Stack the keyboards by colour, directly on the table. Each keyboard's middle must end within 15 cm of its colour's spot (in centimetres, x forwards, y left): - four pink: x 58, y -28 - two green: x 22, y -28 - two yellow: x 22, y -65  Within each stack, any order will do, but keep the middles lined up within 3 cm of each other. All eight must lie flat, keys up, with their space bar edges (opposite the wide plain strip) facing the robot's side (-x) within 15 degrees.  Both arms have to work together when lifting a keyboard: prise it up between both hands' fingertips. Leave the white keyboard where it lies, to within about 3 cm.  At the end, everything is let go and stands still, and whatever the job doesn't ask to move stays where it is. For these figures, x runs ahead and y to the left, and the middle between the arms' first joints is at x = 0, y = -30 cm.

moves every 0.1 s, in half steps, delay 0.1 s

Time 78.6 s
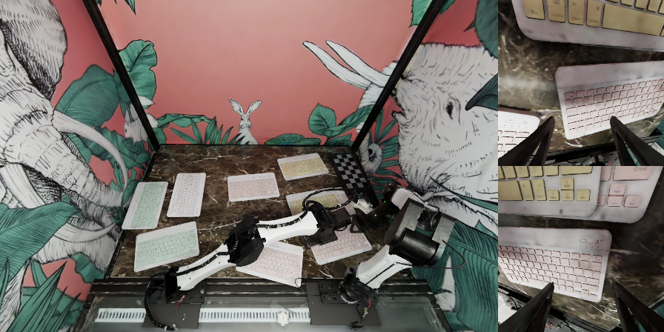C550 R618711340476597496594524524080 L573713329522597509594477525078

R509526513505498496500 L517512492494500491500
R507524512 L512510496497500493500
R505526508 L508512498
R505522508 L507508497
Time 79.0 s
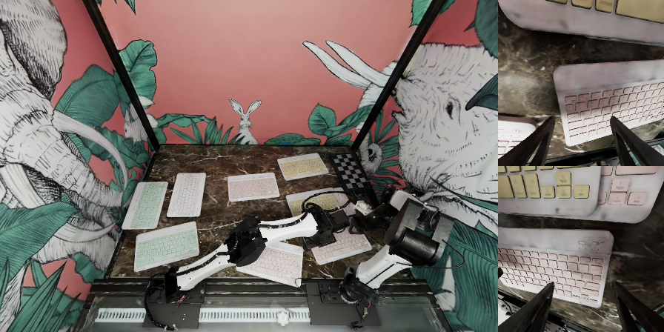C550 R618713340477597497594523525080 L573716328522597507594477526078

R505522508498498499500 L508504498
R504522505 L507508497498500496500
R498518503 L510508499
R496514502 L516508501
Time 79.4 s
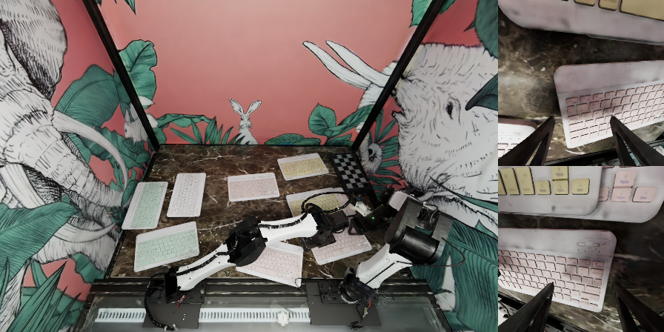C550 R618715340476597496594524525080 L573717328522597507594477526078

R497512505 L516508501
R500508507 L514508500
R504506509 L510508499
R504506509 L508508498
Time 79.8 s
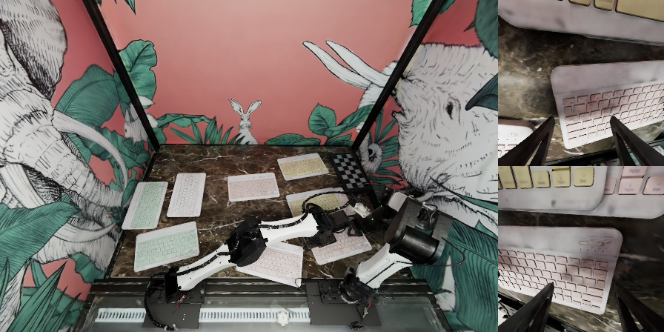C550 R618716339476597496594524524080 L574717328523597507594476526078

R502506508 L508508498
R504506509 L508508498
R502506508 L508508498
R502506504 L508508498
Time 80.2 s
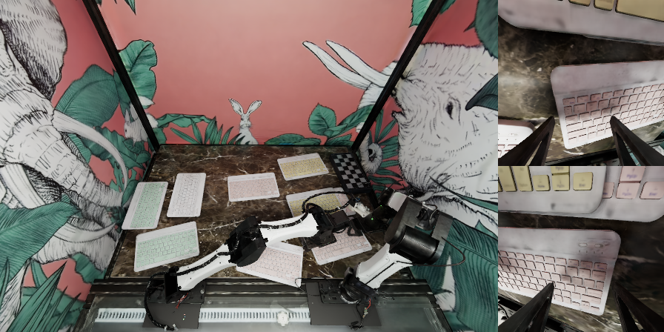C550 R618716340477597497594524525080 L574717328523597507594476526078

R502504501 L508508498
R501504498 L507508500
L504508500
L503508499
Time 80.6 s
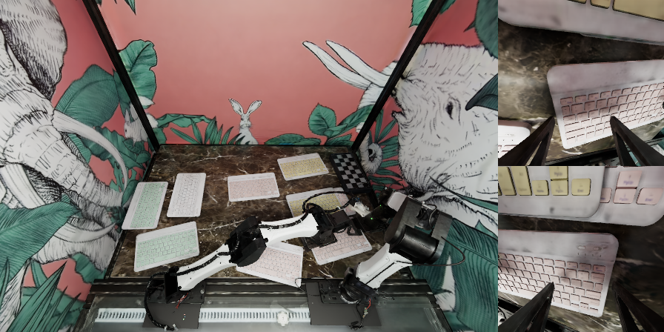C550 R618716340477597497594523525080 L574717328524597506594476526078

L502508501
L502508501
L502508501
L502508501
L500508500
L500508500
L500508500
L500508500
R494502494498500503500 L508506503501500498500
R487500491497500505500 L516506505502500497500
R480500487495500508500 L525506506502500494500
R471500482494500510500 L526506507503502492500
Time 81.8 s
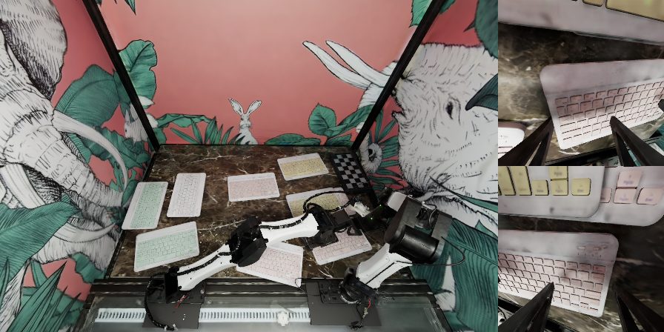C550 R618716340477597497594523525080 L576716329525597506593474526078

R465490480491502513500 L526492507504502490500
R460482477490502515500 L534478510505502484500
R456468472490500520500 L532468509505502484500
R451456469489500521500 L532456509505502484500
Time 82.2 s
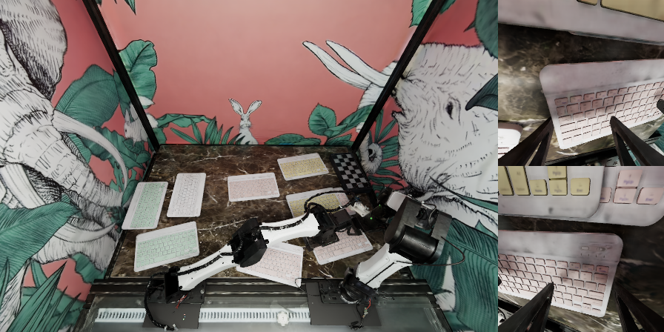C550 R618716341478598497594522525080 L577716329525597506593475526078

R445438460487500525500 L523452505504502490500
R437422453483500527500 L511448502503502495500
R438418456486502526500 L509438501504502490500
R439422461487502525500 L510426504504502486500
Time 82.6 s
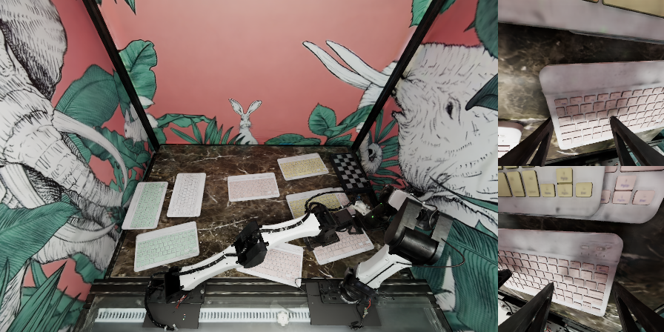C550 R617712340477597495594523524080 L576717329521598505594478526078

R443432473490504522500 L517396511507502478500
R445440482493504522500 L524368515509504470500
R441444484496506521500 L522362521510504469500
R440442490496506521500 L523360527512504467500
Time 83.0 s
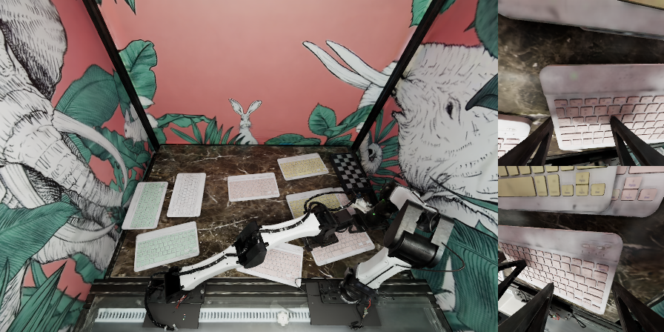C550 R615707339475597492594526523080 L574716328519598503595481526078

R436446497495506523500 L542348541516506456500
R439450495497506524500 L546354539516506456500
R443458485497506524500 L548362533518506457500
R446464477494506525500 L550366525518506457500
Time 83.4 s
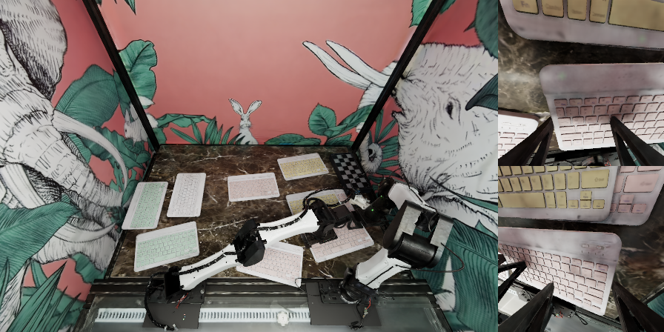C550 R614705341477597492594524522080 L573714330520598502595480526078

R447466476494504525500 L552366523518504457500
R446466477496504526500 L553366522517504459500
R447466478496502526500 L554368523518504457500
R442466487494504527500 L570356535520504446500
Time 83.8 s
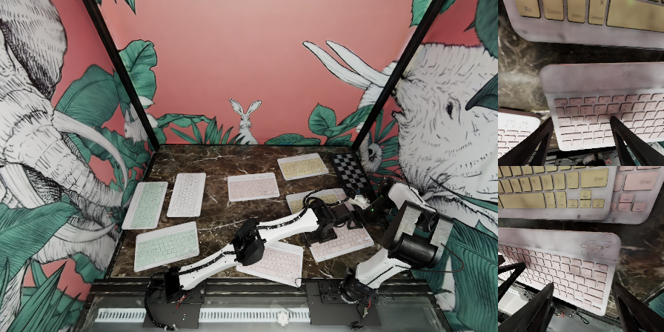C550 R614704341477597493595524521080 L573711330520598502595480525078

R441472481492504528500 L570380535520504451500
R435484499494506527500 L564392545520504451500
R428494513497506527500 L561402553520506451500
R414494523497508527500 L541408559520508454500
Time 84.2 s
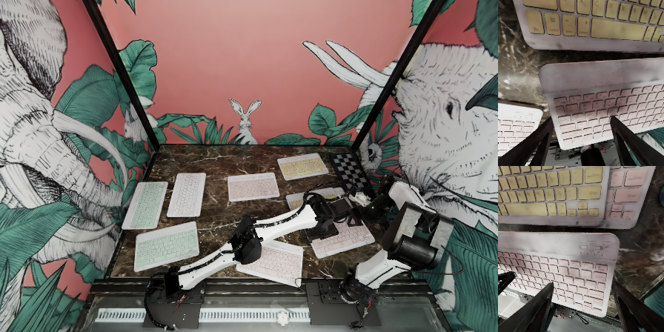C550 R613702344478598496595522521080 L573707332523597504594476524078

R405494530496510528500 L527408562519510455500
R397494531494510532500 L516410565518512457500
R395494535494512532500 L513412565518512457500
R394492537494512532500 L509416568518514457500
